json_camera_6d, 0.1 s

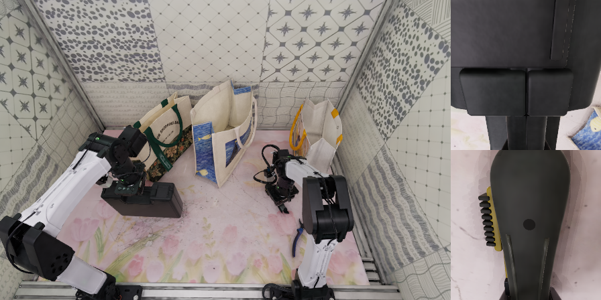R 215 207 949, 1 65 76, 91 -32 26, 26. L -279 131 775, 2 56 83, 6 -82 56, 19. Camera 885, -1 -63 -77
{"right": {"position": [0.215, 0.207, 0.949], "rotation": [-0.409, -0.689, 0.598, 0.913, -0.317, 0.258], "gripper": 0.026}, "left": {"position": [-0.279, 0.131, 0.775], "rotation": [-0.998, -0.035, 0.050, 0.057, -0.825, 0.562], "gripper": 0.019}}

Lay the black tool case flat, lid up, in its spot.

{"right": {"position": [0.215, 0.207, 0.949], "rotation": [-0.409, -0.689, 0.599, 0.913, -0.317, 0.259], "gripper": 0.000}, "left": {"position": [-0.263, 0.136, 0.733], "rotation": [-0.982, -0.134, 0.135, 0.173, -0.921, 0.348], "gripper": 0.000}}
